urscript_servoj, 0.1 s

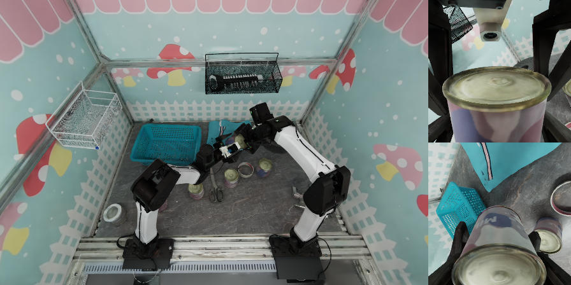R joints 24 102 100 -57 -16 66, 391 -84 238, 34 45 -82, -53 -64 -57, 74. L joints -39 112 57 56 13 35, 407 -65 203, 63 -78 0, -64 -52 -57, 93. Camera -118 42 881, 62 -1 -79, -1 -100 1
servoj([0.4218, 1.7814, 1.7516, -0.9996, -0.2832, 1.1589]) # right
rq_move(53) # right
servoj([-0.6759, 1.9632, 0.9975, 0.9694, 0.2184, 0.6050]) # left
rq_move(2) # left

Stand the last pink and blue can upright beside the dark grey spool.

servoj([0.4171, 1.7713, 1.7539, -1.0012, -0.2846, 1.1558]) # right
rq_move(164) # right
servoj([-0.6760, 1.9585, 0.9979, 0.9635, 0.2184, 0.6091]) # left
rq_move(0) # left
